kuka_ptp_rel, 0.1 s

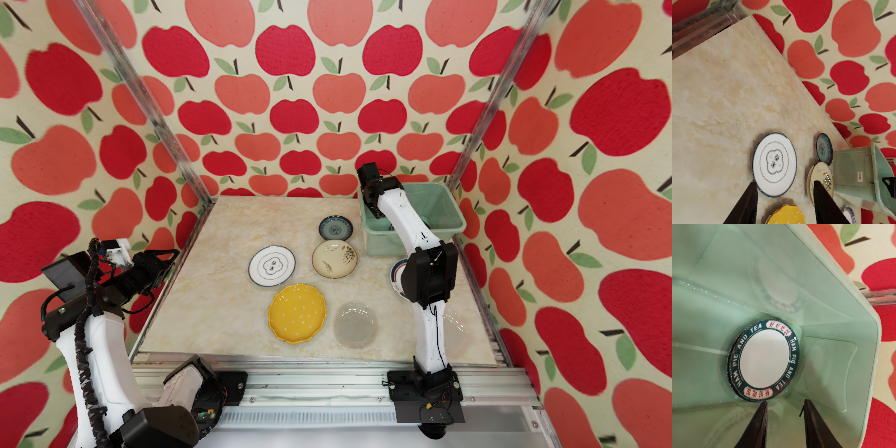R joints 17 124 124 -63 37 -20, 513 -252 205, 51 -49 -71, 25 -70 66, 27. L joints 43 53 57 -45 43 -26, 263 385 266, 86 -14 -49, 32 -60 73, 40. Camera -53 -54 793, 63 0 -77, 0 -100 0

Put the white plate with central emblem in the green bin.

R: PTP_REL {A1 1.55, A2 -0.27, A3 0.85, A4 -1.35, A5 0.69, A6 0.39}
R: GRIP(25.7)
L: GRIP(40.3)
